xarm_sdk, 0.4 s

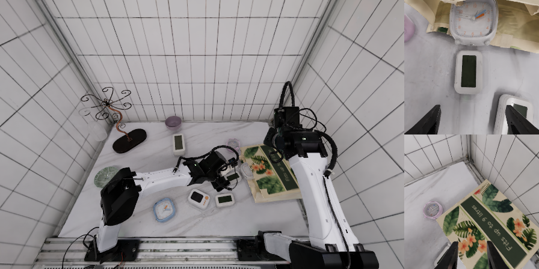R 329 -363 315, 60 -35 -72, -50 -87 0, 33. L 276 -166 93, 25 -58 -78, -92 -40 1, 73. Camera -54 -59 800, 65 0 -76, 0 -100 0
right.set_servo_cartesian([328.8, -362.8, 315.0, -179.9, -44.2, -30.0])
right.set_gripper_position(306)
left.set_servo_cartesian([275.9, -166.2, 93.5, 179.4, -38.9, -66.0])
left.set_gripper_position(674)

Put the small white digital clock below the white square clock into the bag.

right.set_servo_cartesian([328.8, -362.7, 315.2, -179.8, -44.3, -30.0])
right.set_gripper_position(303)
left.set_servo_cartesian([296.9, -190.6, 33.9, 179.2, -44.6, -66.9])
left.set_gripper_position(671)
